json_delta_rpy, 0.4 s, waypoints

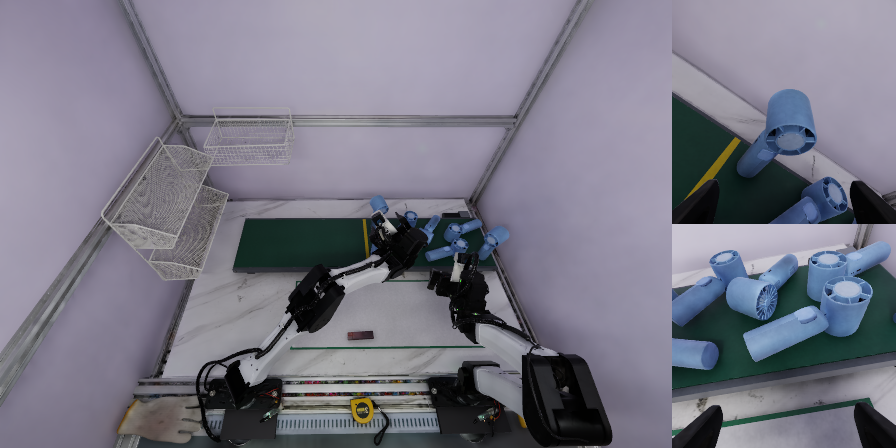R 323 -311 92, 87 -6 -49, -12 -99 -9, 92. L 477 -119 170, 97 14 -20, 22 -82 53, 84. Camera -118 64 894, 63 -1 -78, -1 -100 1

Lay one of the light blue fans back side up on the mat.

{"right": {"position": {"x": 0.1, "y": 0.0, "z": 0.1}}, "left": {"position": {"x": 9.6, "y": -3.6, "z": -2.8}, "rotation": {"roll": 1.1, "pitch": -0.6, "yaw": 1.9}, "grip": 0.90}}
